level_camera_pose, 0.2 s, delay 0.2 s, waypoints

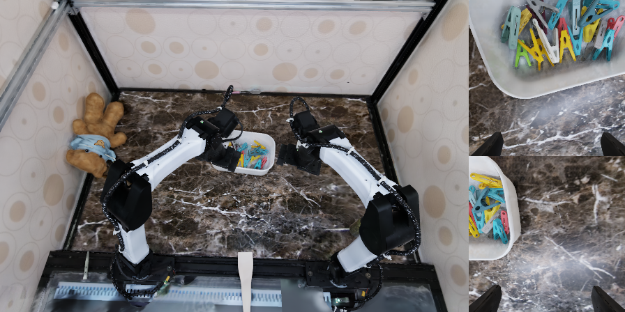R 201 818 439, -8 97 22, 96 14 -23, 88. L -39 822 454, 14 97 19, 92 -5 -39, 88. Camera 961, 0 87 50, 100 0 0
R550705360492597522596514477088 L490706363514597519592495461088

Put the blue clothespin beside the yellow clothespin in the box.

R550704360491597522596514477089 L489705363514597518592494461089
